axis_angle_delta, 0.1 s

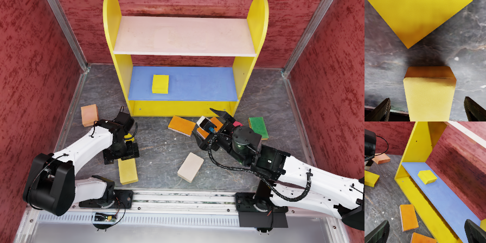R 198 -57 293, 75 62 -22, 63 -59 50, 90. L 154 252 56, 0 1 -100, 26 -97 -1, 86. Camera -191 22 923, 53 -1 -85, 2 -100 2

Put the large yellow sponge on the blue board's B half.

right position: 0.0 0.0 0.0; gripper: 9.1
left position: 0.4 -0.2 -1.9; rotation: -0.51 -0.50 -0.70 0.6; gripper: 8.4
